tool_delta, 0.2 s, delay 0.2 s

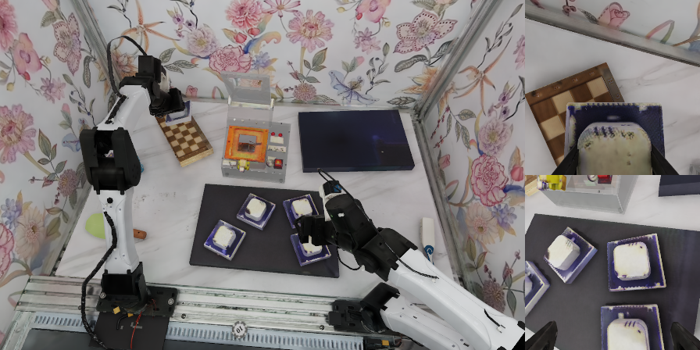R 136 732 338, -37 72 59, 93 30 21, 93. L -289 745 762, 15 82 55, 97 -23 9, 53. Camera 865, 0 83 55, 100 -1 0

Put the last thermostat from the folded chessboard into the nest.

R546471510525499515501 L483541441473501485483
